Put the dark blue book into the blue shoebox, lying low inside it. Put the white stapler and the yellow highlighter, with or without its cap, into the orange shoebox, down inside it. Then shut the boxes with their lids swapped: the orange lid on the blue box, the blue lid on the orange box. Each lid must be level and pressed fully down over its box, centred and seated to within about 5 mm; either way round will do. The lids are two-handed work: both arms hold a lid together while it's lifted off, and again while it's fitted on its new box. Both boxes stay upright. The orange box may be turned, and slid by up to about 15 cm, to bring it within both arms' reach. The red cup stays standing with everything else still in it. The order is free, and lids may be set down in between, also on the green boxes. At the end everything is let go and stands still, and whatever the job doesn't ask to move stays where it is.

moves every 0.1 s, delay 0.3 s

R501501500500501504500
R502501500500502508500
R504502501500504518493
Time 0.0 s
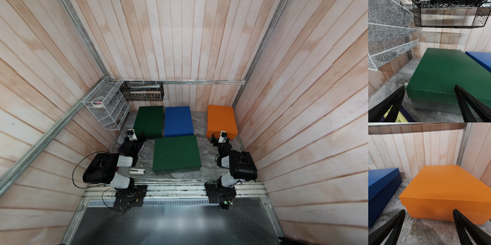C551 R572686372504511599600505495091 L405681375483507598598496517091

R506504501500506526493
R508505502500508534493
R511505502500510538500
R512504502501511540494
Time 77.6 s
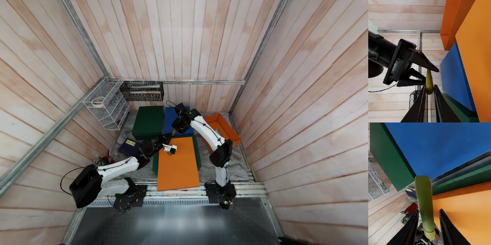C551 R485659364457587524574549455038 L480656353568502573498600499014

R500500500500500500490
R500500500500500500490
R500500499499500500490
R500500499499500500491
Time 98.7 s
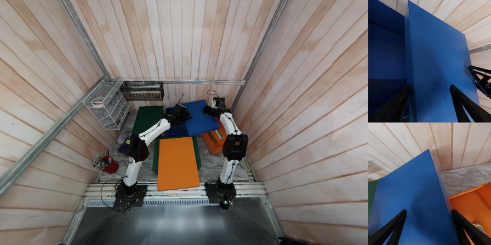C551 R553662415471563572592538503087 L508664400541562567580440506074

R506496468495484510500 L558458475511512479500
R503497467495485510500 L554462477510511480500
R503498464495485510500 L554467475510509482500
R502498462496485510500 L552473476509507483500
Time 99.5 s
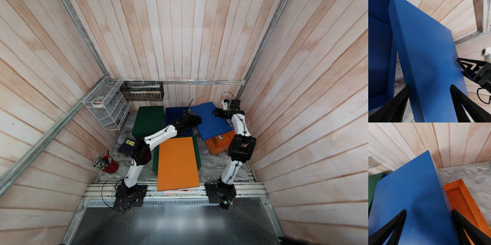C551 R573663409466563569592539510087 L529663388555551566571429496074

R500509466494488513500 L545473482507503486500
R502512469494489514500 L544469485507501486500
R497513472493490515500 L538465490507501486500
R500520473491490516500 L538471487506501488500
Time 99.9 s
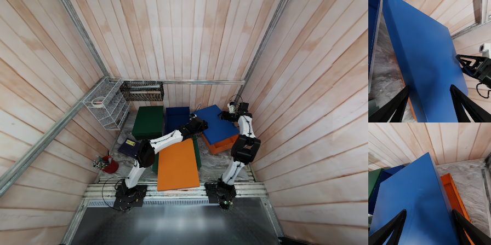C551 R583666403463563568591539513087 L540668380557549566569428495074

R499526475490490517500 L536477487504500490500
R495525477490490518500 L532478490504500490500
R493522477490491518500 L529483489503501491500
R489515479492492518500 L525485490503501492500
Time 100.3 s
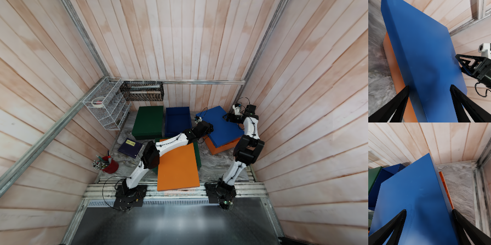C551 R594668399461562568591539516087 L551668375557546568567426494074

R487510481493493518500 L523483493503501492500
R484512482493494518500 L519483496503502492500
R480513484492494519500 L514483497502502492500
R477513485492494519500 L511482499502502491500
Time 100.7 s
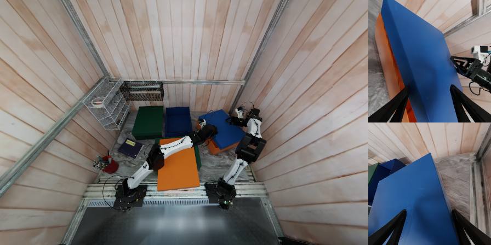C551 R600674396458563566589542517087 L557671372556546569567426495074

R477513485492495519500 L511482500502503491500
R478513485492495518500 L512483500503503491500
R478513485492496518500 L512485500503503492500
R478515485491496517500 L512487501503503492500
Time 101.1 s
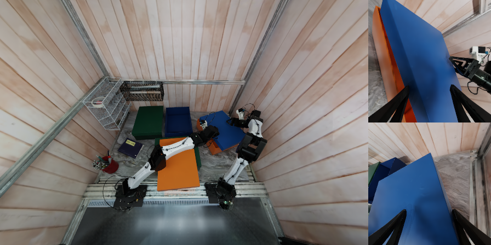C551 R601677396455562565588545518087 L558672371555546569567426496074

R478514485491496517500 L511488501503503492500
R478512485491496516500 L511488501503503492500
R478510484492497516500 L511487501503503492500
R478508484492497516500 L510486501503503492500
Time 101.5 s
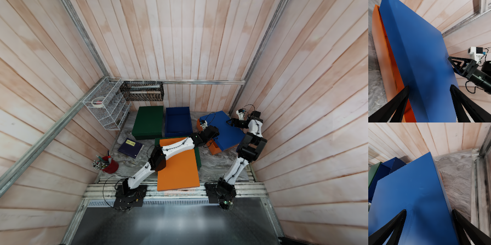C551 R601678396454561565587546518087 L559672371555546569567426496074

R478508484492497516500 L510485501503503492500
R478505485492497516500 L511485500503503492500
R478504485492497515500 L511484501503503492500
R478504485492497515500 L511484501503503492500
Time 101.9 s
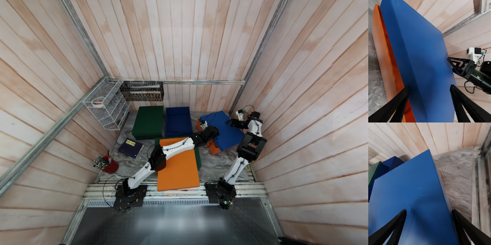C551 R601680396454561564587547518087 L559673371555546569568426496074

R478504485492497515500 L511484501503503492500
R478504485492497515500 L511484501503503492500
R478504484492497516500 L509482504503503492500
R478504484492497516500 L508481506502504492500
R477505483492497517500 L506480509502504493500
R477506483491497517500 L505480511502504493500
R475505487492497517500 L502478515502504493500
R473504490492496516500 L500477518503504493500
R469503496492496516500 L497473520503504492500
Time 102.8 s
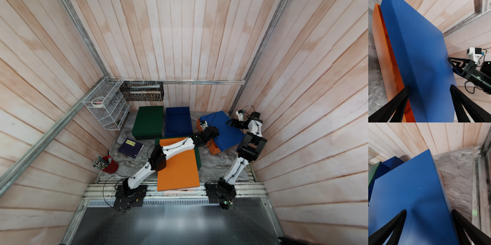C551 R601680396453561564586547518087 L559673371555547569568426496074

R465501501493496514500 L495470520504504492500
R462496501494496513500 L493467518505505491500
R460492498495496511500 L492463515506505490500
R460489491495496510500 L491463509506505490500
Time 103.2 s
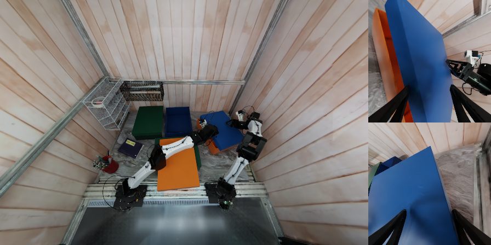C551 R600681397452561563585549517087 L557672374555547569567426496074

R460487486495497509500 L493456503507506488500
R462487482496497508500 L494452501508505487500
R463485482497496506500 L495454502508505487500
R467487483497496505500 L500457503508505487500
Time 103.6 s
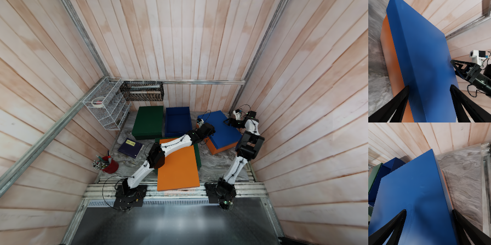C551 R596682399452561563585550517087 L553676377554549568569427498074

R470490483497496504500 L503461505508505487500
R472494483496496504500 L505466506508505488500
R472496483496495504500 L506468506508505488500
R473496483495495506500 L507463506508505488500
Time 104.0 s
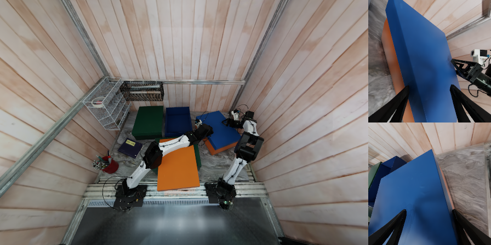C551 R593681398454561564587546518087 L549677376554549568569427498074

R474497483495495506500 L507462507508504488500
R474497483495495507500 L508463507507504488500
R474498483495495506500 L508466507507504489500
R474497483495495506500 L509468507507504489500
